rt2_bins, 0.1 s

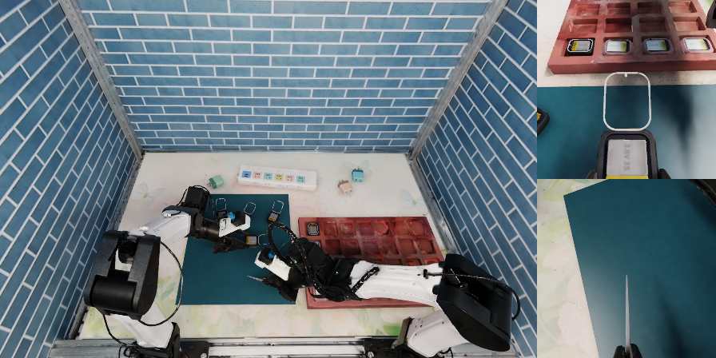R 170 50 85, 15 74 -65, 94 -31 -13, 3. L 284 115 105, 0 -86 -51, -100 0 0, 37. Camera -121 65 881, 64 -2 -77, -1 -100 2

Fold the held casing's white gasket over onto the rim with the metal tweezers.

0 128 125 130 130 136 117 255 128 128 128 128 128 128 175
